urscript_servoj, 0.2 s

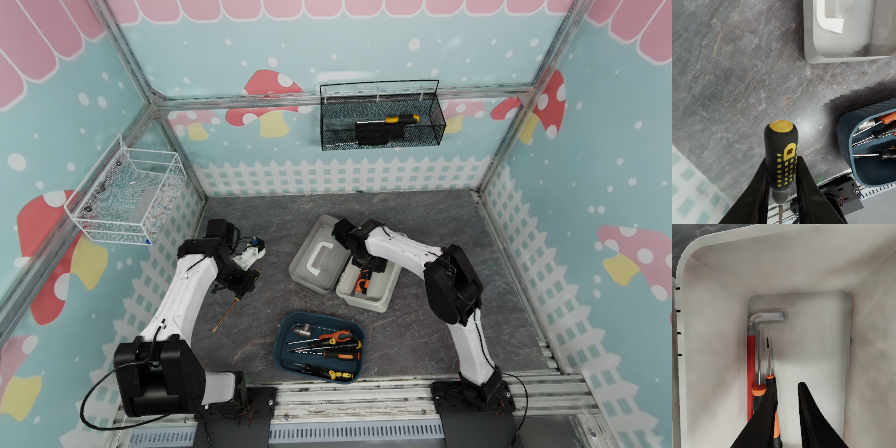R joints 41 124 100 -65 25 62, 367 -90 68, 28 -32 -90, -41 -89 19, 23. L joints 1 79 66 -67 7 33, 268 290 145, 17 -11 -98, -52 -85 0, 26. Camera -109 42 890, 62 -1 -79, -3 -100 -1
servoj([0.7098, 2.1617, 1.7441, -1.1418, 0.4389, 1.0879]) # right
rq_move(193) # right
servoj([0.0150, 1.3768, 1.1546, -1.1630, 0.1172, 0.5696]) # left
rq_move(183) # left

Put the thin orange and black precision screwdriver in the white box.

servoj([0.7186, 2.1557, 1.9178, -1.3146, 0.4385, 1.0852]) # right
rq_move(191) # right
rq_move(255) # left
